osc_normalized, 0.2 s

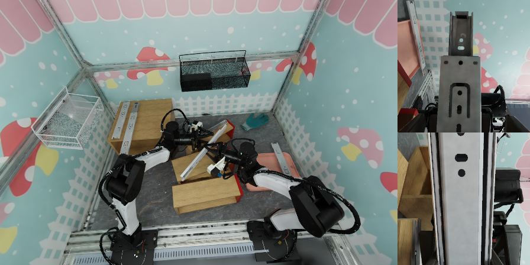R 307 -40 236, 42 91 0, 2 -1 100, 41. L 355 -63 242, -8 -100 0, 1 -1 100, 77. Camera -104 2 863, 63 -2 -77, -6 -100 -3

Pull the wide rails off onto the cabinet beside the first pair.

[0.000, 0.000, 0.000, 0.000, 0.000, 0.000, 1.00, 0.003, 0.004, 0.004, 0.000, 0.000, 0.000, -0.66]
